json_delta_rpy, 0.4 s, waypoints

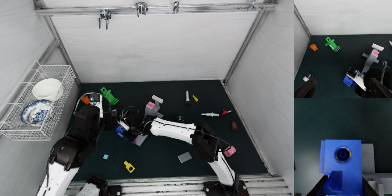R 285 176 81, 32 43 -85, 80 -60 0, 48. L 251 253 338, 88 -5 -47, -5 -100 0, 89. Camera -129 82 875, 64 -2 -77, -4 -100 -1

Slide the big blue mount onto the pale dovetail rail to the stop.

{"right": {"position": {"x": 0.4, "y": -0.5, "z": 3.9}, "rotation": {"roll": 0.5, "pitch": -0.3, "yaw": 0.3}, "grip": 0.39}, "left": {"position": {"x": -0.1, "y": 0.0, "z": -0.1}, "rotation": {"roll": 0.0, "pitch": 0.1, "yaw": 0.0}}}
